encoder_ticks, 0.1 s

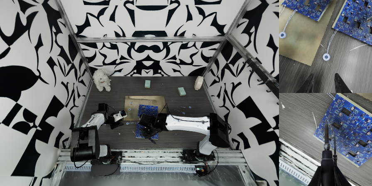R joints 69 98 71 -48 -3 44, 121 42 99, 4 27 -96, 45 -86 -22, 23. L joints 6 79 34 -33 38 71, 231 221 53, 19 -60 -78, -95 -33 2, 33. Camera -131 93 900, 60 -2 -80, -3 -100 0
2837,3159,2858,1497,2011,2545,23,2113,2943,2440,1668,2481,2858,33

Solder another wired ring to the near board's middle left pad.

2842,3168,2844,1505,2010,2547,0,2171,2861,2390,1719,2431,2725,34
